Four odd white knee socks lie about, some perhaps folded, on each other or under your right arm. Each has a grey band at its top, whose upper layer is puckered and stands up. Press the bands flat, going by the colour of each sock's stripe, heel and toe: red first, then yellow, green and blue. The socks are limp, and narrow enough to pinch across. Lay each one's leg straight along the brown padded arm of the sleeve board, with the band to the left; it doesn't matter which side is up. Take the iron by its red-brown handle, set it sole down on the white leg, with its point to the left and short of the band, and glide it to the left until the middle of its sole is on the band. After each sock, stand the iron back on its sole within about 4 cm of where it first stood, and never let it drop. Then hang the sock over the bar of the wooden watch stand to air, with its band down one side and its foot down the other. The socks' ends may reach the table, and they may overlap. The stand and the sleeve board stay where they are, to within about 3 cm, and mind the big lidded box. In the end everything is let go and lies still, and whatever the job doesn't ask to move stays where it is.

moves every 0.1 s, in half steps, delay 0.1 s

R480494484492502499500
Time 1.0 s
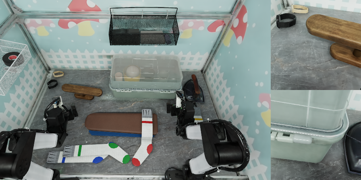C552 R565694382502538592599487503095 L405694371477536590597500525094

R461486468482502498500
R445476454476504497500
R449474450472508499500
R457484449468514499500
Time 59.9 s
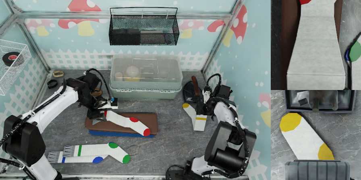C552 R596694365503590544600501490057 L467681348542591496502495400055

R500480504506496499490 L497476506508502497490
R497488506 L500486504
R497492506 L500496502
R498496504
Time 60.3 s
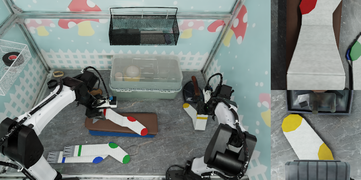C552 R597692365504589546600500492057 L467677349543590499501498400055

R498498504
hold
hold
hold
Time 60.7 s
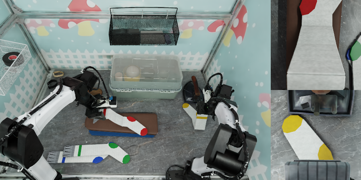C552 R596692366503589546600501492057 L467677349543590499501498400055

hold
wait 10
L489482509498488496490
L478460520499476492490
L467436531499464488490
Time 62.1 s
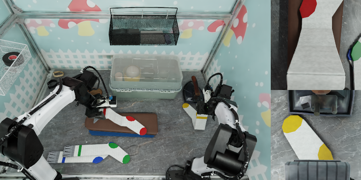C552 R596692366503589546600501492057 L466677350544590500503498400055

L464414534502458484490
L475420524504466484490
R481470492506490501490 L474414521504464482490
R461440484510478499490 L471410523504460480490
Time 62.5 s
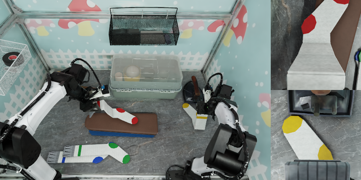C552 R596692366503588547600501492057 L460669356548587510521499402055

R436404473516464500490 L462398534506452479490
R421386468518454502490 L460390536508450477490
R407386462515446506490 L460390536510450477490
R402394457511444507490 L460394536510450479490
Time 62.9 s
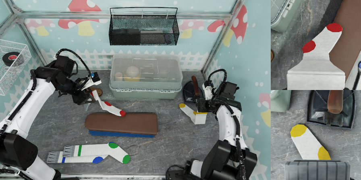C552 R590675364498582558600498506057 L453656362551583524544499410055

R408416456505448509490 L462414534508454481490
R416430457503454510490 L467428531508460483490
R424442460501458510490 L467438529507464487490
R441464466499468510490 L477448524509474491490
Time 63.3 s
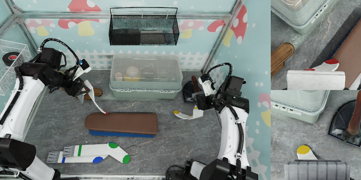C552 R578657360482576563595498530057 L446646368550578538564496423055

R441460468501468510490 L475448530513476491490
R439454467501466510490 L468454535513474493490
R433438467505462511490 L461452542515470494490
R445452472503470508490 L470456537515476496490
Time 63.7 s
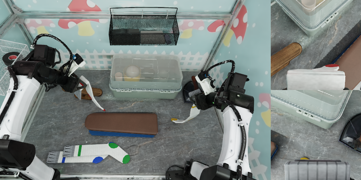C552 R572649357473573563591498541057 L442642371548576544571495430055

R439460471501468510490 L463460544517474496490
R431466469499464512490 L454462551515470496490
R434468473499466510490 L454462551514470497490
R426478474497462510490 L445462561516466498490
